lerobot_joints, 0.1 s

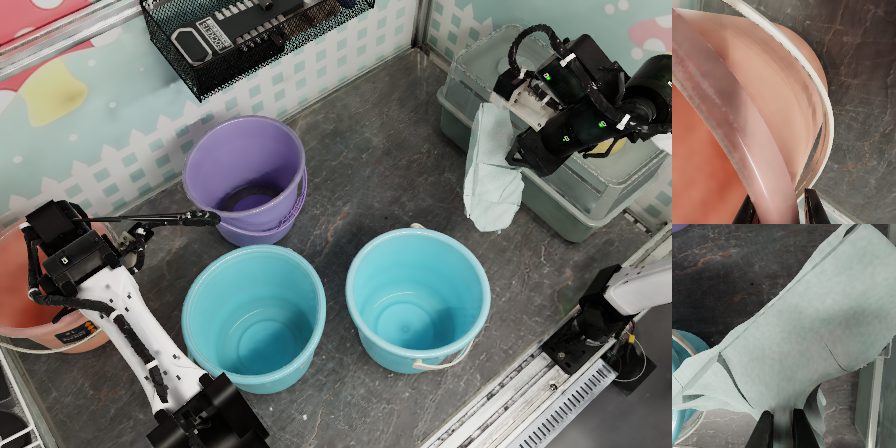R joints 10 71 91 -83 0 4, 251 -262 290, 47 7 -88, 11 -99 -3, 9. L joints 3 125 127 -68 -8 73, 508 363 171, 39 17 -90, -83 -35 -43, 19. Camera 7 286 962, 41 -32 -86, -62 -79 0
{"right_j1.pos": 9.8, "right_j2.pos": 70.9, "right_j3.pos": 91.4, "right_j4.pos": -82.9, "right_j5.pos": 0.1, "right_j6.pos": 4.1, "right_grip.pos": 9, "left_j1.pos": 3.4, "left_j2.pos": 124.8, "left_j3.pos": 126.7, "left_j4.pos": -68.1, "left_j5.pos": -7.7, "left_j6.pos": 73.4, "left_grip.pos": 20}

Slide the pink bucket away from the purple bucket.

{"right_j1.pos": 9.2, "right_j2.pos": 64.0, "right_j3.pos": 91.9, "right_j4.pos": -79.3, "right_j5.pos": 0.9, "right_j6.pos": 1.9, "right_grip.pos": 0, "left_j1.pos": 3.4, "left_j2.pos": 124.6, "left_j3.pos": 125.5, "left_j4.pos": -63.4, "left_j5.pos": -9.8, "left_j6.pos": 73.2, "left_grip.pos": 7}
